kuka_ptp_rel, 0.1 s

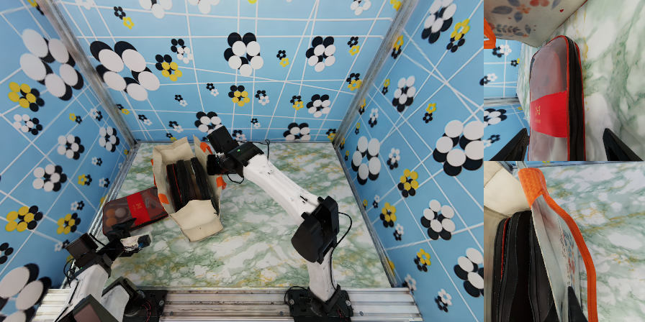R joints 42 115 116 -52 -1 31, 394 49 226, 45 42 -78, 26 -90 -34, 6. L joints 46 51 8 -5 47 110, 228 357 55, 83 -21 -52, -55 -21 -81, 73. Camera -46 -52 798, 64 0 -77, 0 -100 0

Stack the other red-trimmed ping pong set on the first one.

R: GRIP(0.0)
L: PTP_REL {A1 -0.87, A2 -2.93, A3 3.39, A4 -6.08, A5 -1.75, A6 -5.30}
L: GRIP(61.5)
